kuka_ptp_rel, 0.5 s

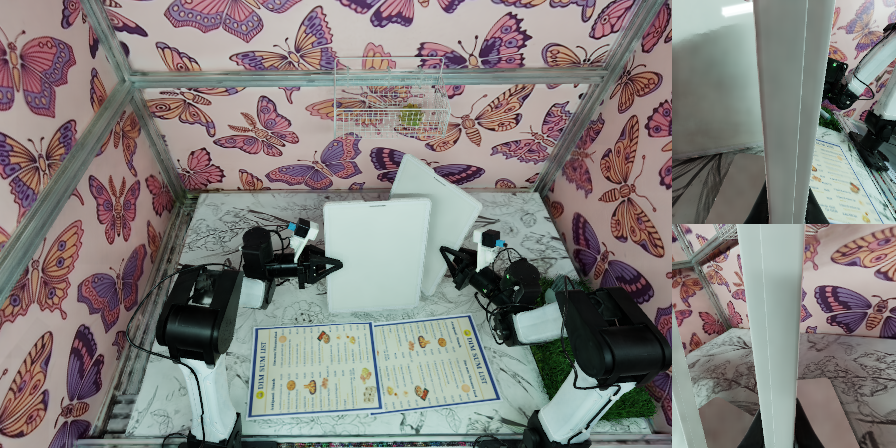R joints 5 102 29 71 -33 14, 408 -180 154, 79 61 -4, 58 -77 -28, 13. L joints -9 112 49 57 78 -14, 365 82 168, 6 -100 -1, -94 -6 34, 13. Camera -117 85 888, 64 0 -77, -1 -100 0

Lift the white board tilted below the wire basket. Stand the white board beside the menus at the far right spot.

R: PTP_REL {A1 -0.01, A2 0.33, A3 0.13, A4 0.20, A5 -0.01, A6 0.00}
R: GRIP(0.0)
L: PTP_REL {A1 -0.04, A2 0.28, A3 -0.15, A4 1.81, A5 -0.11, A6 -1.11}
L: GRIP(0.0)
